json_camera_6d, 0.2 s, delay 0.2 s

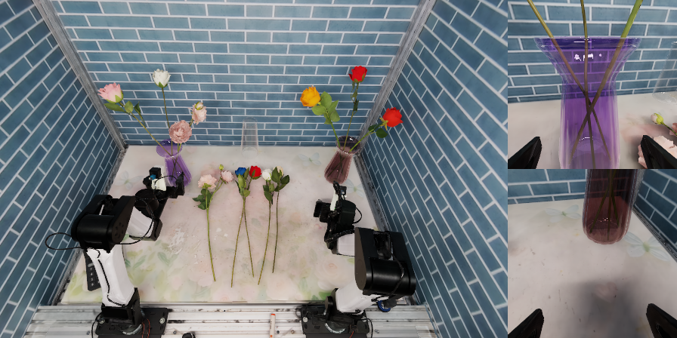R 304 136 972, 15 -37 92, 99 13 -10, 92. L -329 20 978, 13 -76 64, 99 11 -7, 92. Camera 900, 2 -64 -77
{"right": {"position": [0.304, 0.136, 0.972], "rotation": [0.082, -0.918, -0.388, 0.986, 0.132, -0.104], "gripper": 0.092}, "left": {"position": [-0.329, 0.020, 0.978], "rotation": [0.015, -0.641, -0.767, 0.992, 0.106, -0.069], "gripper": 0.092}}

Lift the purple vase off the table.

{"right": {"position": [0.304, 0.136, 0.972], "rotation": [0.082, -0.918, -0.388, 0.986, 0.132, -0.104], "gripper": 0.092}, "left": {"position": [-0.325, -0.009, 0.999], "rotation": [0.008, -0.586, -0.811, 0.992, 0.108, -0.068], "gripper": 0.092}}
